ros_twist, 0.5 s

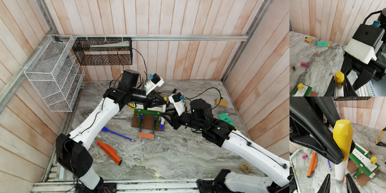R 269 -33 278, 55 74 -40, 71 -66 -25, 26. L 295 -25 336, -4 -95 -30, -95 -5 30, 13. Camera -123 71 887, 63 -2 -78, -2 -100 0

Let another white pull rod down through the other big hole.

right_twist: {linear: {x: -0.020, y: -0.030, z: 0.018}, angular: {x: -0.01, y: -0.01, z: -0.01}}
right_gripper: {position: 0.027}
left_twist: {linear: {x: 0.000, y: 0.000, z: 0.000}, angular: {x: 0.00, y: 0.00, z: 0.00}}
left_gripper: {position: 0.000}
